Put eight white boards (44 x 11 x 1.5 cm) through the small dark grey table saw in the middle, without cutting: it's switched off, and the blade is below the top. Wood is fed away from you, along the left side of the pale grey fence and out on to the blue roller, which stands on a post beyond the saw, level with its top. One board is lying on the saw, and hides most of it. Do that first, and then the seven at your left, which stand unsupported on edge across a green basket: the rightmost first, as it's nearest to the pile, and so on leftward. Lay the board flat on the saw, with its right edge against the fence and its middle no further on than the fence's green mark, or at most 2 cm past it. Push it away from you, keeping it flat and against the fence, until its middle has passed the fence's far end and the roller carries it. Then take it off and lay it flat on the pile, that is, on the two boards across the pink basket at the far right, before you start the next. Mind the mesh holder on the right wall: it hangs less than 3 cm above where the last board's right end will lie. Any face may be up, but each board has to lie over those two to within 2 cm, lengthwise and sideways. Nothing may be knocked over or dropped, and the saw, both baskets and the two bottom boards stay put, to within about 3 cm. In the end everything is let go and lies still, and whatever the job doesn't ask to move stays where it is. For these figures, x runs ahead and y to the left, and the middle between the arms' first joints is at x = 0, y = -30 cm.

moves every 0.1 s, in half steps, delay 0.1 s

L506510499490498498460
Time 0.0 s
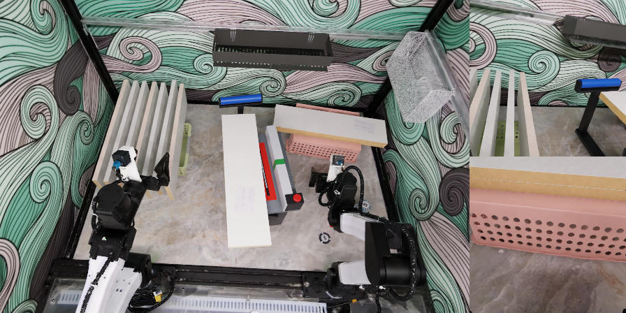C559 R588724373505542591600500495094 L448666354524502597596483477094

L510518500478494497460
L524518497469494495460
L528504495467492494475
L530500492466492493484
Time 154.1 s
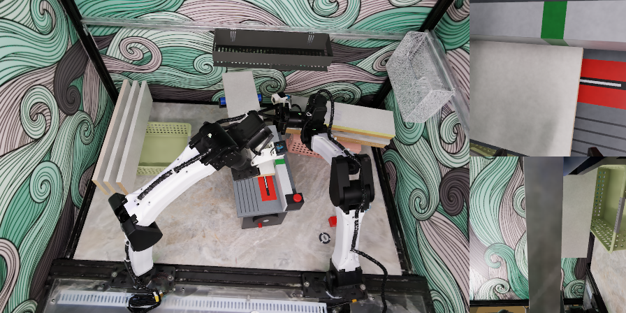C559 R524688402400500505500600499048 L517674347531589534523528407050

hold
hold
R500498500502500501460
R500498500502500501460
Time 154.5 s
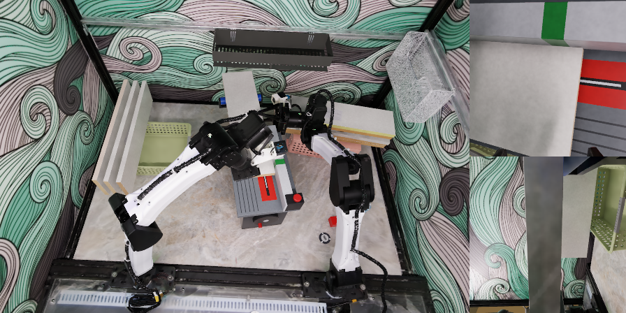C559 R524688402400500505500600499039 L517674347531589534523528407050

R500498500500500500472
R501500498499500502485
R501500498500500500485
R501500498500500500485
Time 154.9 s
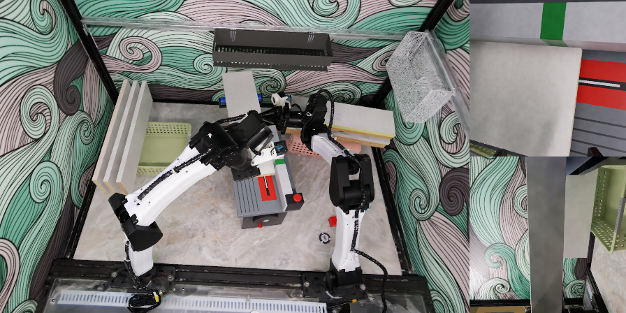C559 R524688402400499505499600499015 L517674347532589534523527407050

R501478498
R498456499
R497446498
R492434497
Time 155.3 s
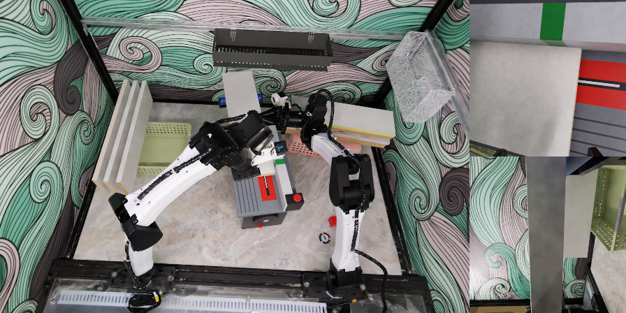C559 R524687402400500505500600498015 L517674347532589534523527407050

R493438495
R495440494506500502490
R496444492510500502490
R496444492510500502490
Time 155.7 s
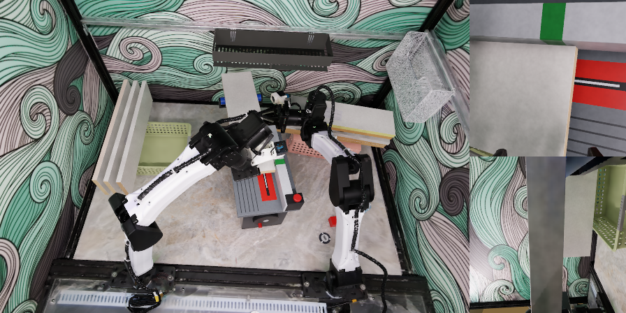C559 R523687403400500505500600495015 L517674347532589534523527407050

R497444491510500502490
R497444491510500502490
R499446492510500502490
R499448492513500502490
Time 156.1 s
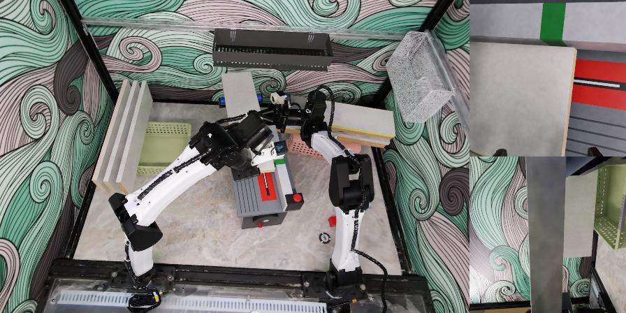C559 R523686403400500505500600493015 L517674347532589534523527407050

R502452494515500503490
R503462495513502502490
R504478498512502501490
R503494502507502500490
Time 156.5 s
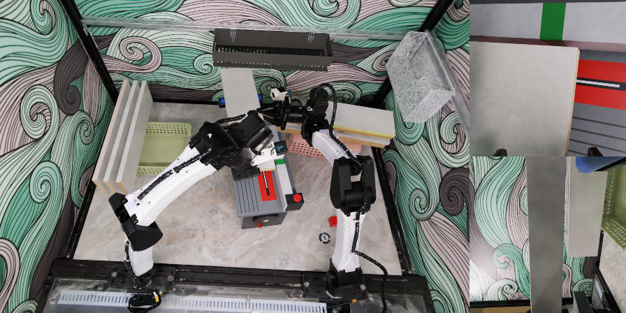C559 R522680402400499505499600496015 L517674347532589534523527407050

R502506504
R502510504
R502510504
R502510504
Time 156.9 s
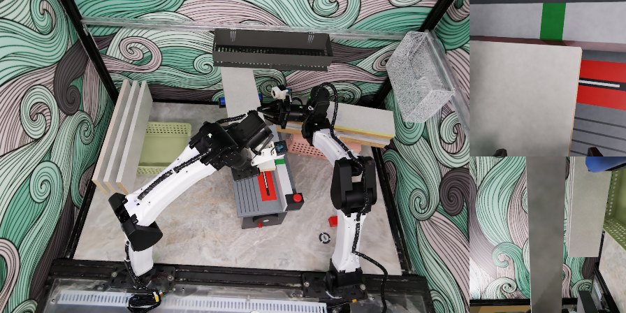C559 R522678401400499505499600499015 L517674347532589534523527407050

R500510503
R499510504
R500510503
R500510503
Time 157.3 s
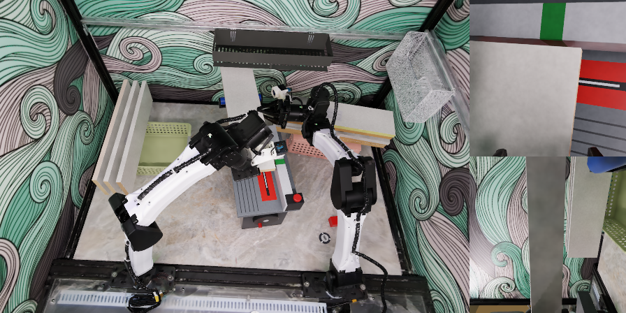C559 R522678401400499505499600500015 L517674347532589534523527407050

R500510503
R502512526499516502490 L487502508500496497482
R503512548499534502490 L475504519500490497482
R510510563500548503490 L457508526499484494490
R516512567499558504490 L441502532501478491500
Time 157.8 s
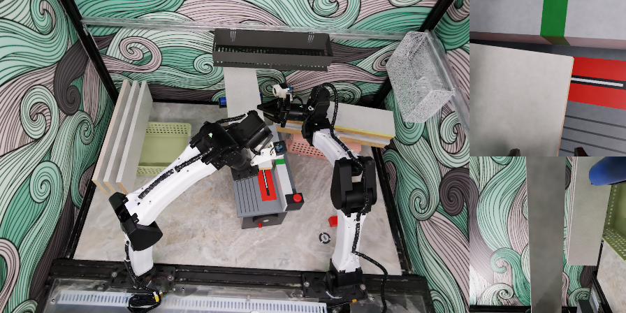C559 R523678405401498512498600502015 L516676348530590533524526407033

R526504560501562506490 L430492534502472487500
R533484550505562506490 L428486537503470485500
R542458534513560506490 L426490539501468484500
R547434520520556507490 L425500541500468486500
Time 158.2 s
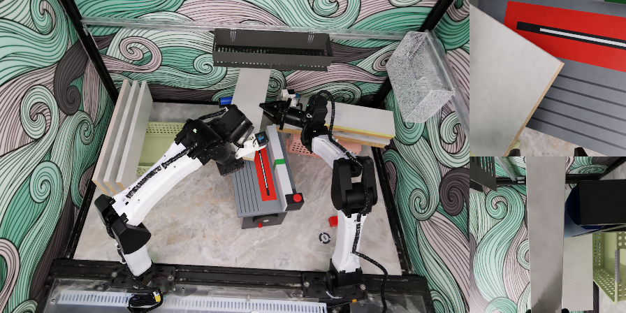C559 R527686414409501540499600496015 L505677354527589536537525410033

R540430509521544505490 L443500529501476488500
R541432504521540505490 L445498530501476488500
R543436501521540505490 L441498532502474487500
R541440497521536505490 L441498529501476488500
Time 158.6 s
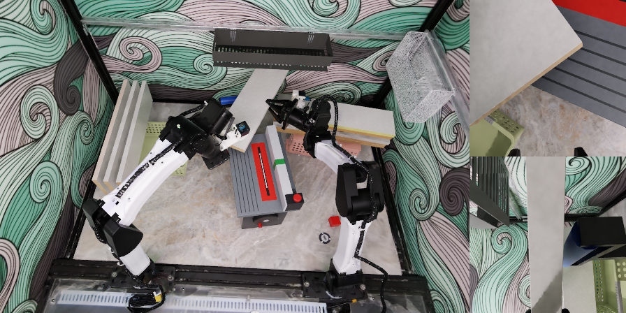C559 R533684416420502560499600496015 L494679360524589538550522416033

R546436498523538506490 L431500532501472488500
R549428500524538507490 L433498534502472487500
R548424497524538507490 L432502531501472488500
R554418499526538508490 L431502532501472488500
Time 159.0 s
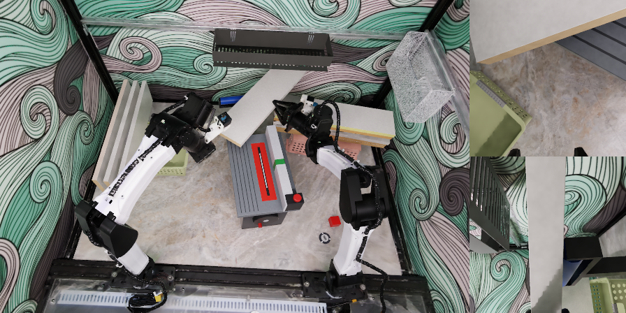C559 R539686417433504574500600495015 L483681367521589540562519424033

R560416498526538508490 L431502532502472487500
R563416497528536509490 L431502532502472487500
R568420494528536509490 L428502533502470490500
R576420492528538509490 L429500536502470490500
